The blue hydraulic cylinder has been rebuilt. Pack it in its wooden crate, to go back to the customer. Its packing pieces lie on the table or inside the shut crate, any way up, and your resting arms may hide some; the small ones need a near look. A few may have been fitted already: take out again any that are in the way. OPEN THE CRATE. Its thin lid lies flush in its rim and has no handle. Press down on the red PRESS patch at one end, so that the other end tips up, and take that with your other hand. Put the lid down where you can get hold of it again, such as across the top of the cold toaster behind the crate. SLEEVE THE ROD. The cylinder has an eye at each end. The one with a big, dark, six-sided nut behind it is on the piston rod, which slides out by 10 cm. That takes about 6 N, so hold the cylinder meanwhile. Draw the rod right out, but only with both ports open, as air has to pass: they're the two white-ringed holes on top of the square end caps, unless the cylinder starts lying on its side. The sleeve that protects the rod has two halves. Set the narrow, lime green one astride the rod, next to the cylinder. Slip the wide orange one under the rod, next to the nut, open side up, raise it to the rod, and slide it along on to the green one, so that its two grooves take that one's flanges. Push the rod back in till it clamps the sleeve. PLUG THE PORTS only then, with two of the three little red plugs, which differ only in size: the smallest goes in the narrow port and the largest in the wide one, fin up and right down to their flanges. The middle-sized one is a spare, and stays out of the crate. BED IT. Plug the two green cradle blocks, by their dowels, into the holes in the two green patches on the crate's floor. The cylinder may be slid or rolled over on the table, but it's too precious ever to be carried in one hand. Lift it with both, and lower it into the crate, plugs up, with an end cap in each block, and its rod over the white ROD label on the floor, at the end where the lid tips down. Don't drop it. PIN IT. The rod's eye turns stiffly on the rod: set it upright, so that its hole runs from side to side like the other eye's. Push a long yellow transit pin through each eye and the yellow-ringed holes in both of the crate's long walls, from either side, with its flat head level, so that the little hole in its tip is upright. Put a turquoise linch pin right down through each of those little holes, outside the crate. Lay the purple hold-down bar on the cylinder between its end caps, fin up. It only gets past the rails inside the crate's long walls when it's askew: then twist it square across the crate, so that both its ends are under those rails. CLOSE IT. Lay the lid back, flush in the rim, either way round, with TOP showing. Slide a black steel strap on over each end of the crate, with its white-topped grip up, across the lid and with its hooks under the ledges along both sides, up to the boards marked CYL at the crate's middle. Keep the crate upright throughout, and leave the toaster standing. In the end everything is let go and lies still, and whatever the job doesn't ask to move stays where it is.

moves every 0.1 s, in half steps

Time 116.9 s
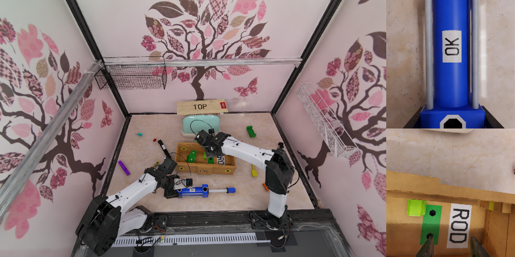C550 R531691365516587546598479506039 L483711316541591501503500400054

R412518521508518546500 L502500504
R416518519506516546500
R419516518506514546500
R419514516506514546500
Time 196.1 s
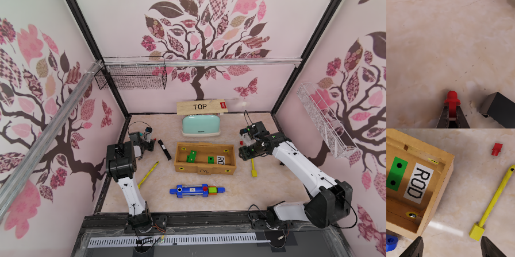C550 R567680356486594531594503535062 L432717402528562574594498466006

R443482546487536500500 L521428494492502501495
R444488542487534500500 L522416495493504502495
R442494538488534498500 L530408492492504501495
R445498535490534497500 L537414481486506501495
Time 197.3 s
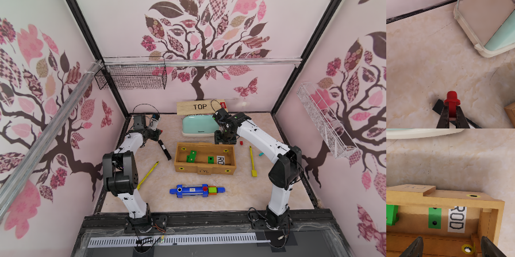C550 R539678372495597525600505500062 L449688397533572562591495458006

R435524519497524495500 L541436438482508506495
R449524512497518495500 L534442450488506505495
R451530506498518493500 L533444445489506507495
R452532501498520493500 L535454433485508508495
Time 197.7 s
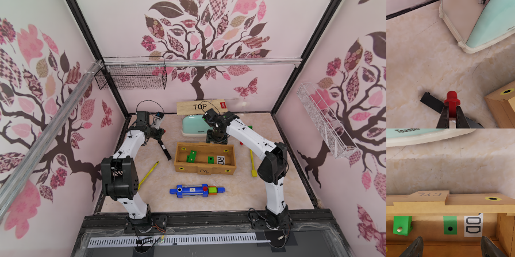C550 R529681375497597525600505492062 L455681392533576556589495454006

R435534509501522493500 L544452425482510509495
R451532503498516493500 L533454442488508505495
R477526496496510492500 L531456438488508508495
R502516494496508492500 L533464426484510510495
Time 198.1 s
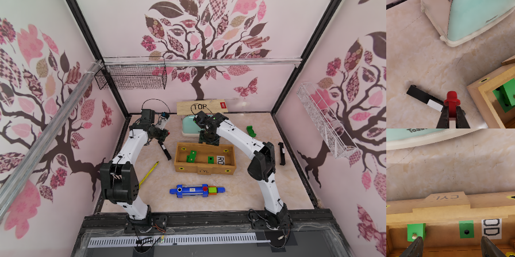C550 R521684375499597525599504486062 L463676384534581549586495449006

R508508499499506492500 L542464415483512511495
R506508502501504493500 L547462406483516514495
R504508501500502494500 L542464403483516514495
R503510500 L535468402482516516495
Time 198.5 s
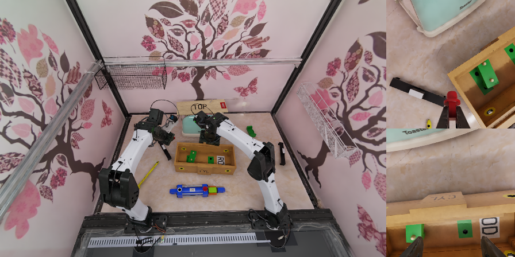C550 R522684375501597525599503484062 L472672373533586539581496441006

R500510500 L531474398480518520495
R500508500 L528478395479518522495
L523480394481518523495
L516484391481520523495
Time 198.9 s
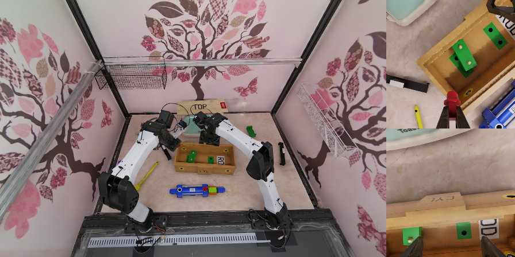C550 R522685375503597525599501484062 L481671361528592527573498432006

L509488390481520526495
L501488399482518524495
L498498399483520527495
L494506398481522529495
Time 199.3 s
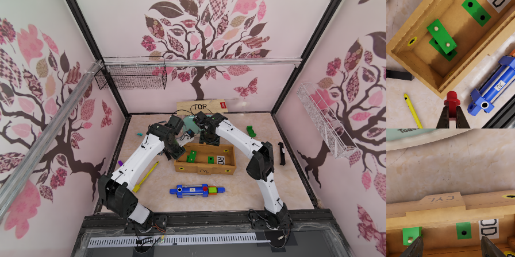C550 R522685375503597525599501484062 L485671347520597517564500423006

L488506414484518526495
L484518413481520529495
L481532411479522535495
L481552408478526539495
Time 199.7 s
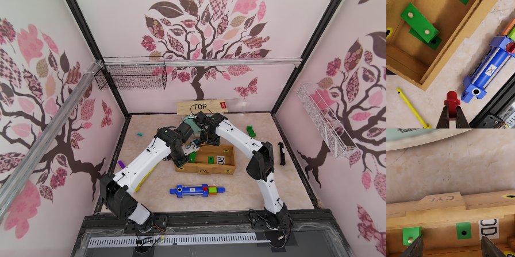C550 R522685375503597525599501484062 L488674337510599509554502416006

L481564411478528542495
L473572423479524540495
L469572435481520539495
L467566446483516536495
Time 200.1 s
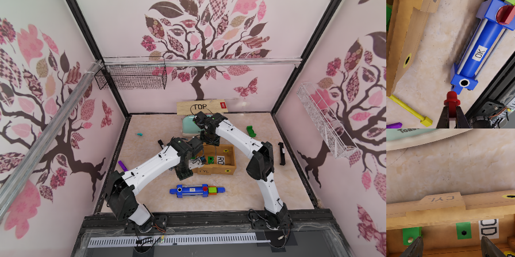C550 R522685375503597525599501484062 L488685325494600499540502408006

L468556457487514528495
L471544466491510524495
L472536471490508521495
L474530475492506519495
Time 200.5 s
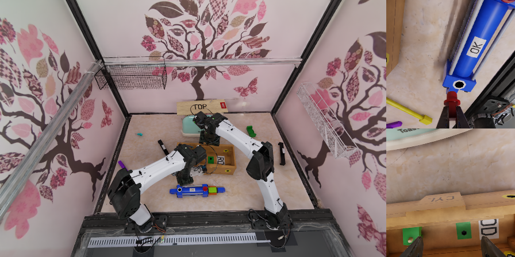C550 R522685375503597525599501484062 L487693321485599496534502406006

L472526477492506516495
L471522476492504516495
L472518477493504515495
L474516475493504515495
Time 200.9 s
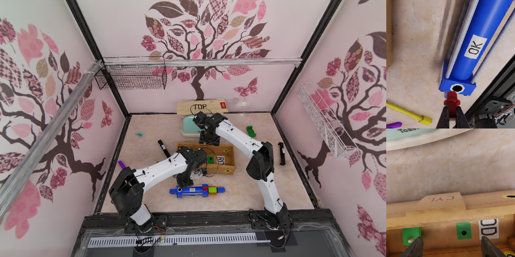C550 R522685375503597525599501484062 L486696320482598496532502405006

L474516475492504516495
L472516477490504515495
L473510480491502514495
L473506483493500512495
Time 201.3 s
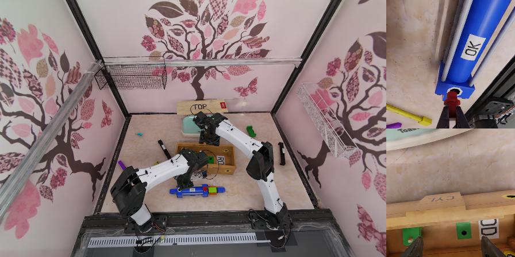C550 R522685375503597525599501484062 L486698319480598495531501405006

L474502484494500510495
L474502484494500510495
L474500484494500510495
L474500484494500510495
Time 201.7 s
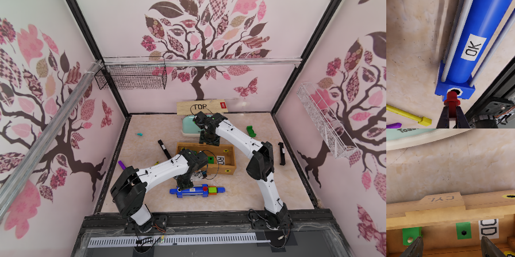C550 R522685375503597525599501484062 L486698319479598494531501405006

L476498485494500510495
L480498486495500509495
L485496490495500506495
L491498495
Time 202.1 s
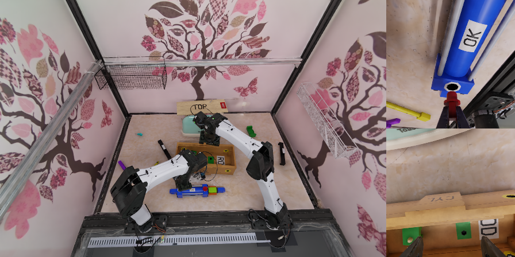C550 R522685375503597525599501484062 L483698317475597492530500405006

L495498496
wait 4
L502504501500500503495
L500508500498500506495
L500510500497500510495
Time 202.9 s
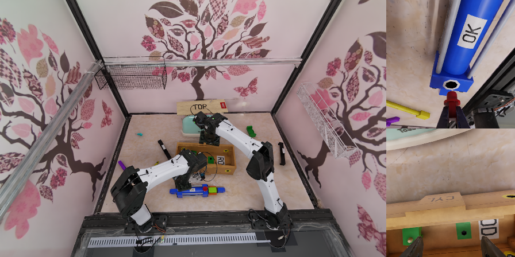C550 R522685375503597525599501484062 L483699316474596491530499405006

L499514502497500513495
L500510503499500510495
L502502504
L505498504
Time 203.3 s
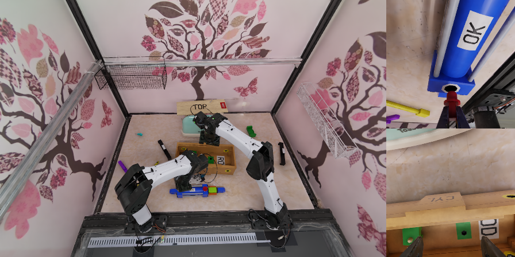C550 R522685375503597525599501484062 L482701316469595490530499405006

L505498504
L505498504
L505498504
L505498504
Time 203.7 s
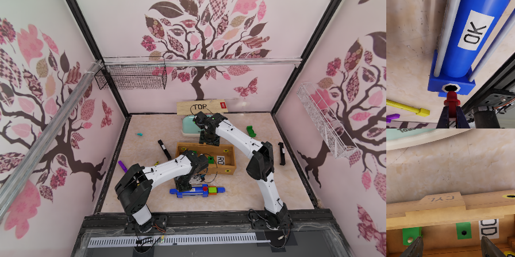C550 R522685375503597525599501484062 L482701316469594490530500405006

L505498504
L503498503
hold
hold
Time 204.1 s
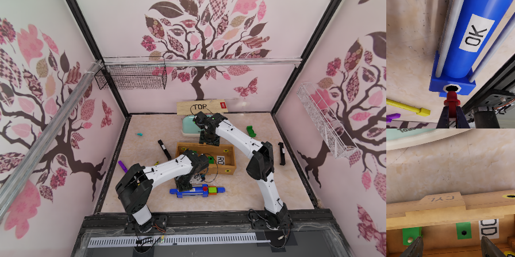C550 R522685375503597525599501484062 L482700317469594490531500405006

hold
L500504500
L500506500499500502495
L500510500
L500512500
L502514501499500502495
L502516501
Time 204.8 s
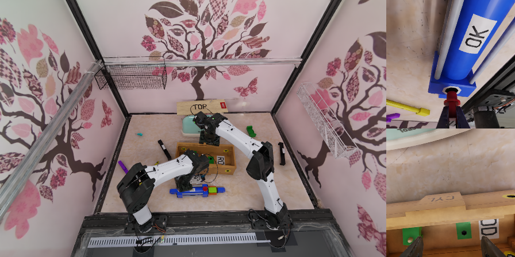C550 R522685375503597525599501484062 L482701316467594489531500405006

L502522501
L503524503
L502520501
L500518500
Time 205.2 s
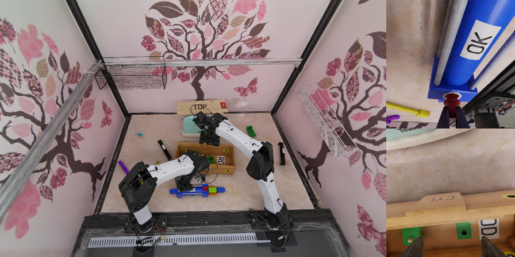C550 R522685375503597525599501484062 L483703317467594489531499405006

L500514500
L500512500
L500512500
L500512500
L500510500
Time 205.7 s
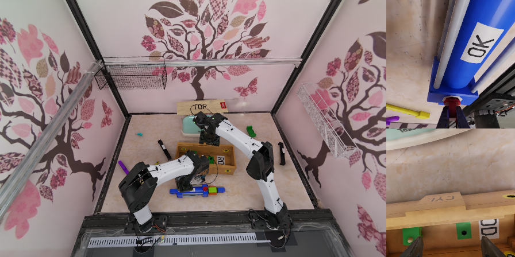C550 R522685375503597525599501484062 L482704317467594489531500405006

L500506500
hold
hold
L500502500500500500520
L500500500500500500520
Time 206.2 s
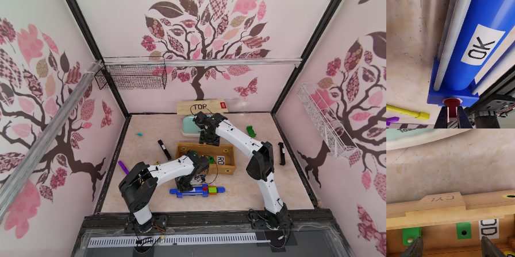C550 R522685375503597525599501484062 L483704317467594489530500405017

L498482499500500500515
L500462497499500502500
R471496491505504504500 L498444496
R442494485508508506500 L497428495500498500500
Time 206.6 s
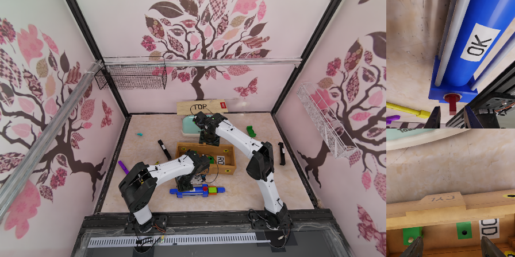C550 R521685375502597525599502483062 L483702317467594489530500405024

R419492482512510510500 L492422491
R412514481509510505500 L471420478505494494500
R423552483503512497500 L454422467510490488500
R435582484496512489500 L440424460514488483500
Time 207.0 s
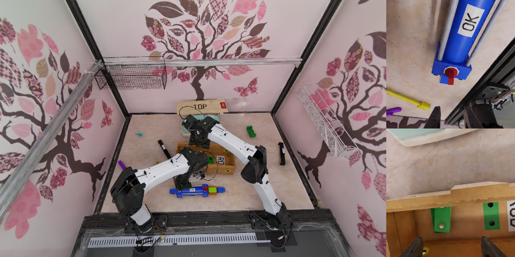C550 R506683370495595530598511482062 L481692315473596494532503405024

R452600483491510482500 L442442470513482485500
R459596481491508482500 L450460485512474486500
R465594479491506482500 L460474498507470488500
R482568487494506485500 L465476507510464485500
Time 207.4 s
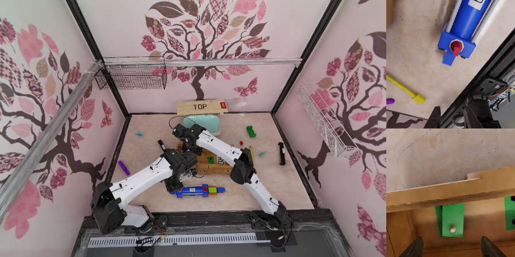C550 R498695366500597526598505480062 L474686314481598499544507410024

R497548495497506487500 L470472517514460480500
R509528502501506490500 L472468524518456479500
R509522505501504490500 L477468528519454477500
R509522505501502490500 L479470532519452477500
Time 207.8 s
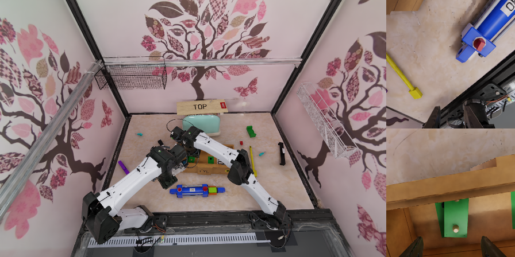C550 R496697365502597525598504480062 L468682318489599504564510424024

R509522505501502490500 L479470535521452475500
R507522504499502492500 L478468536521452475500
R506520502500502494500 L479464537522452477500
R503512503 L476462538522454477500
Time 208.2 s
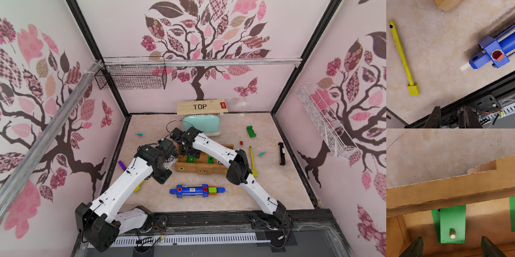C550 R497700365505597525598500479062 L462680323495599510582510443024

L477460540525454477500
L476456545528454476500
L476454548529454478500
L473456553531454479500
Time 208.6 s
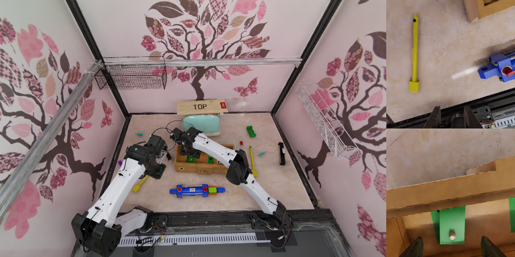C550 R498700366506597525598500478062 L456677328498599517594508466024

L471458559529452480500
L468462567531454482500
R498496499 L467464571531456482500
R500496500 L478468560527470486500
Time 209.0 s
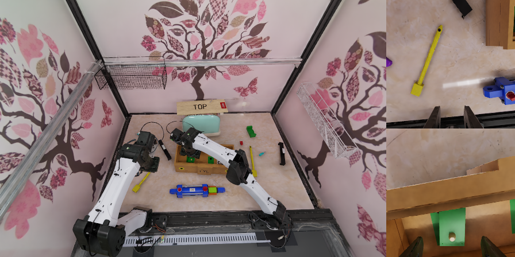C550 R498701366506597525598499478062 L449675335498597526600504491024

R500494500 L487476559523480488500
R500490500 L494480557521488491500
R497490500 L492484556518490494500
R498490499 L493484552518492494500
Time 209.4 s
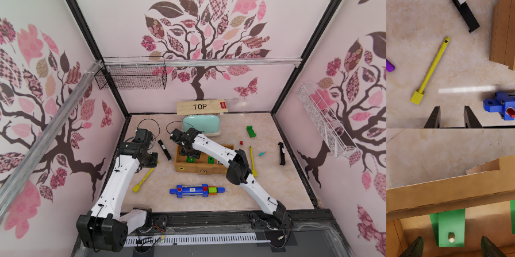C550 R498701365506597525598499478062 L447676340498595530600502498024

R500490500 L494482545515492494500
R500490500 L495482540515492494500
R498492499 L495482537515494494500
R498492499 L495480537515494494500
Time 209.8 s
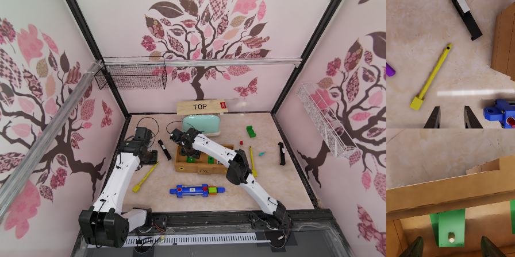C550 R498701365506597525598499478062 L446677344498595531600502502024

R500492500 L495482537514494496500
R500492500 L497482531514496496500
R500492500 L498480527514498496500
R500496500 L499476523513498497500
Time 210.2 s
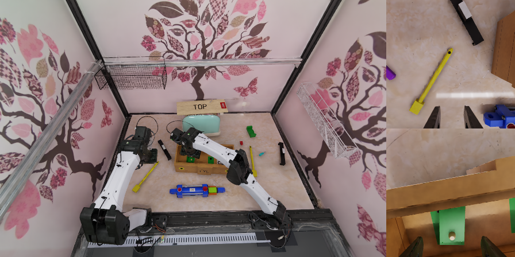C550 R498700366505596526598500478062 L446677346498594533600501503024

L500478518511498496500
L500478518511500496500
L500478518511500496500
L500480516510500498500
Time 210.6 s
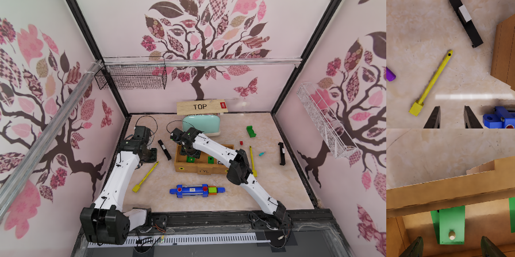C550 R498700366505596526598500478062 L446676347498594534600500504024

L501482511508500499500
L502488507
L500494503
L500496500
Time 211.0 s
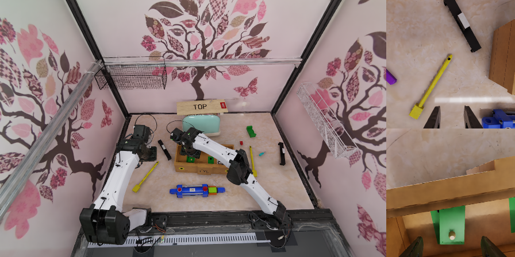C550 R498700366505596526598500478062 L446675348499593537600500504024

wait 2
R500522506
R499538510
R500546513
R497538516
